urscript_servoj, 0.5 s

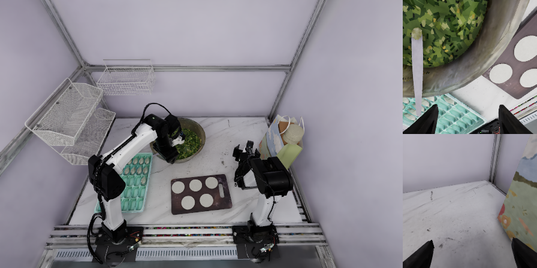R joints 6 105 24 68 25 4, 412 -328 83, 92 -33 -19, -33 -94 2, 93. L joints -34 111 111 -88 0 12, 305 98 171, 2 -2 -100, -72 -70 0, 67. Camera -131 -60 876, 64 -1 -77, -1 -100 0
servoj([0.1001, 1.8317, 0.4271, 1.1930, 0.4413, 0.0704]) # right
rq_move(0) # right
servoj([-0.5865, 1.9387, 1.9357, -1.5425, -0.0007, 0.2147]) # left
rq_move(70) # left

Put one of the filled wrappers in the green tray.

servoj([-0.7682, 1.8246, 1.5968, -1.3528, -0.0087, 0.0547]) # left
rq_move(38) # left
